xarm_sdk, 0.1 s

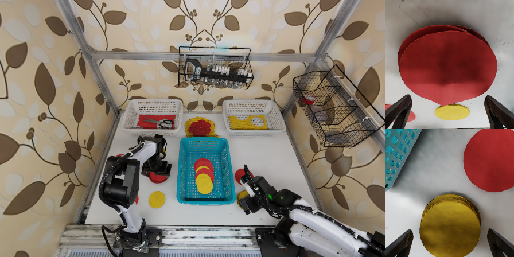R 151 -194 43, 33 18 -93, 48 -88 0, 93. L 272 247 39, -15 1 -99, -8 -100 0, 92. Camera -99 76 900, 62 -1 -79, -1 -100 0
right.set_servo_cartesian([151.4, -194.1, 42.6, -180.0, -22.0, 28.8])
right.set_gripper_position(846)
left.set_servo_cartesian([272.0, 246.6, 39.4, 179.8, 8.6, -4.5])
left.set_gripper_position(842)

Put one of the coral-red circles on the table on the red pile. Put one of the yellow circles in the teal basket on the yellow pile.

right.set_servo_cartesian([152.7, -193.3, 70.6, -179.9, -22.1, 28.8])
right.set_gripper_position(850)
left.set_servo_cartesian([272.4, 246.9, 56.1, 179.8, 8.3, -4.5])
left.set_gripper_position(850)
